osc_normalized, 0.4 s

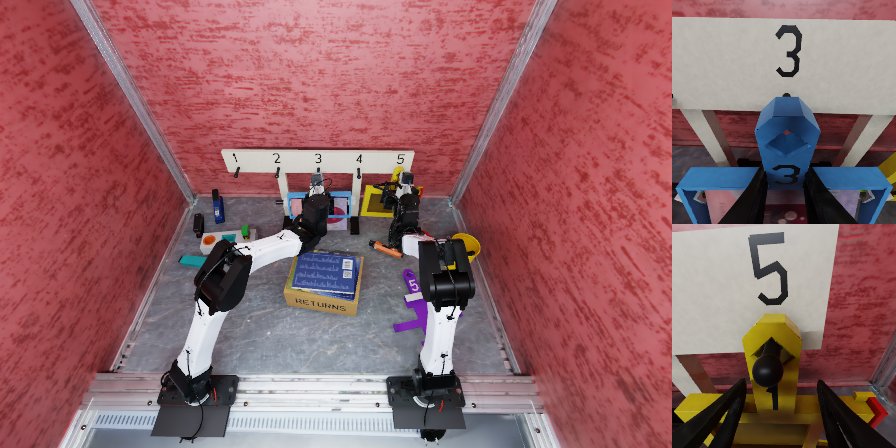R 591 -273 219, 100 -1 0, -1 -100 -6, 69. L 557 -3 222, 99 3 -12, 3 -100 1, 34. Camera -125 -63 881, 63 0 -77, 1 -100 0

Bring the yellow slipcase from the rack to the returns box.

[0.000, 0.000, 0.000, 0.000, 0.000, 0.000, -0.47, 0.100, 0.001, 0.003, 0.016, 0.074, -0.047, 1.00]
